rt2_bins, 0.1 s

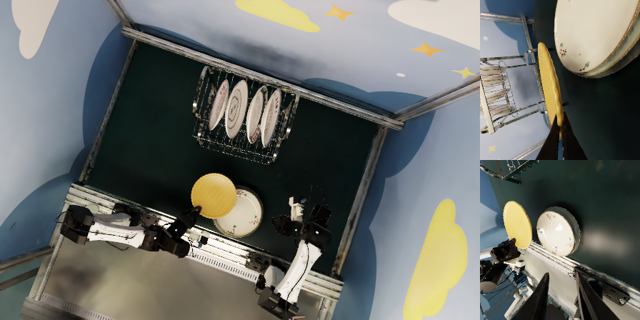R 205 -249 206, -3 57 -82, 3 -82 -57, 39. L 141 51 142, 80 -37 -47, -41 23 -88, 5. Camera 292 -72 1457, 7 3 -100, 34 -94 0

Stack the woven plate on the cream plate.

0 128 128 128 128 128 128 148 126 122 126 129 129 123 255
